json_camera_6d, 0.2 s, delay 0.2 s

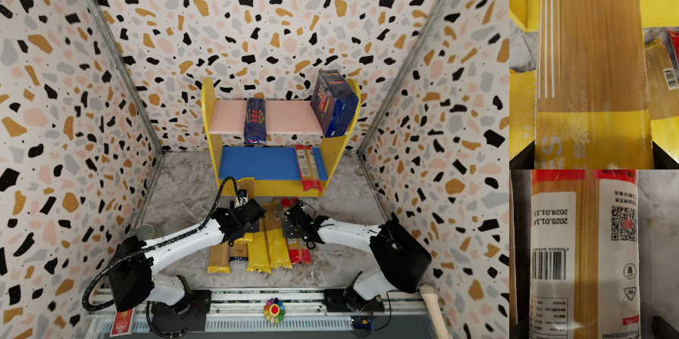R 181 256 913, -3 21 98, 100 0 3, 94. L -43 191 812, 5 8 100, 100 2 -5, 80. Camera 880, 1 -65 -76
{"right": {"position": [0.181, 0.256, 0.913], "rotation": [-0.011, -0.977, 0.214, 1.000, -0.005, 0.031], "gripper": 0.094}, "left": {"position": [-0.043, 0.191, 0.812], "rotation": [0.025, -0.997, 0.078, 0.998, 0.021, -0.052], "gripper": 0.080}}

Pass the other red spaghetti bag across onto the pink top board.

{"right": {"position": [0.212, 0.257, 0.914], "rotation": [-0.031, -0.973, 0.231, 0.999, -0.027, 0.019], "gripper": 0.095}, "left": {"position": [-0.077, 0.169, 0.790], "rotation": [0.037, -0.999, -0.007, 0.999, 0.037, 0.018], "gripper": 0.040}}
